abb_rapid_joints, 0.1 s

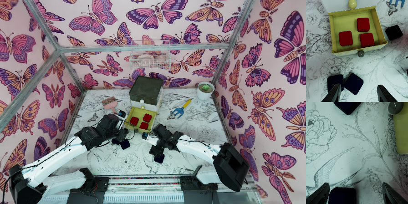R joints 47 76 41 -26 -11 -19, 184 -54 75, 16 49 -86, 94 -35 -2, 78. L joints -42 64 54 -41 -9 -11, 245 113 187, 55 -32 -77, -48 -88 2, 51. Camera -126 -66 895, 63 1 -78, -1 -100 -2
T_ROB_R: MoveAbsJ [47.4,76.3,41.2,-26.0,-11.5,-19.3], vmax, fine, tool0;
T_ROB_R: g_MoveTo 78.3;
T_ROB_L: MoveAbsJ [-42.1,64.5,53.9,-40.9,-8.6,-10.9], vmax, fine, tool0;
T_ROB_L: g_MoveTo 51.2;

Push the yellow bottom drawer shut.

T_ROB_R: MoveAbsJ [48.2,66.2,32.7,-24.5,-10.6,-17.1], vmax, fine, tool0;
T_ROB_R: g_MoveTo 79.0;
T_ROB_L: MoveAbsJ [-45.8,68.3,45.1,-26.7,-15.0,-17.4], vmax, fine, tool0;
T_ROB_L: g_MoveTo 50.3;
